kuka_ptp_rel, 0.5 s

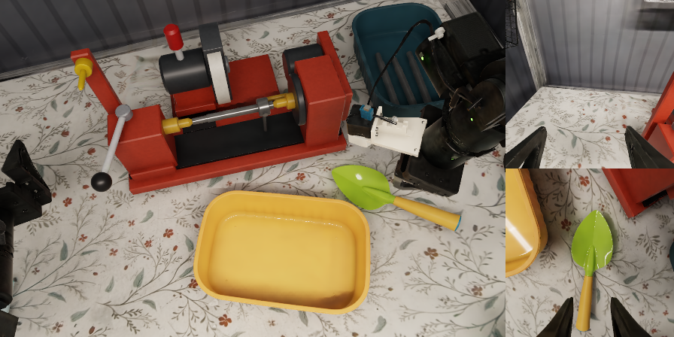R joints 7 82 59 -54 -8 -47, 280 -242 110, 20 17 -96, 82 -58 6, 39. L joints -6 73 24 44 -13 -3, 390 298 204, 99 11 -10, 12 -99 3, 79. Camera 61 -12 625, 48 -4 -88, -22 -97 -8

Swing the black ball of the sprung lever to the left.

R: PTP_REL {A1 10.63, A2 4.52, A3 10.99, A4 -2.04, A5 4.13, A6 2.72}
R: GRIP(39.6)
L: PTP_REL {A1 -4.79, A2 -6.55, A3 8.68, A4 -27.22, A5 0.64, A6 -0.85}
L: GRIP(69.8)
